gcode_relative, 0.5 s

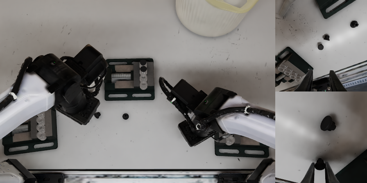R 144 -152 23, 0 -1 -100, 49 -87 1, 17. L 180 153 114, 1 0 -100, -51 -86 -1, 28. Camera -34 3 878, 33 1 -94, 0 -100 -1

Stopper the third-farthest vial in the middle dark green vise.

T1 G91 G1 X8.8 Y7.6 Z45.7 A0.2 B0.0 C-0.4 S0.0
T2 G91 G1 X0.1 Y-0.7 Z-36.1 A0.1 B0.1 C0.0 S28.4
